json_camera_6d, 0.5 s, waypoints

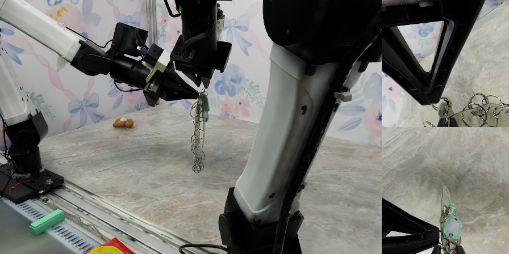R 25 -95 639, 7 52 85, 95 23 -22, 11. L 2 -74 673, 90 35 -25, -42 84 -35, 2. Camera 361, -1 -95 -31
{"right": {"position": [0.025, -0.095, 0.639], "rotation": [0.313, -0.823, 0.475, 0.947, 0.231, -0.223], "gripper": 0.011}, "left": {"position": [0.002, -0.074, 0.673], "rotation": [-0.084, -0.422, -0.903, -0.418, 0.837, -0.352], "gripper": 0.002}}

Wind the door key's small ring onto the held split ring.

{"right": {"position": [0.025, -0.096, 0.636], "rotation": [0.316, -0.818, 0.480, 0.946, 0.234, -0.225], "gripper": 0.011}, "left": {"position": [0.006, -0.083, 0.672], "rotation": [-0.097, -0.397, -0.913, -0.407, 0.853, -0.327], "gripper": 0.000}}
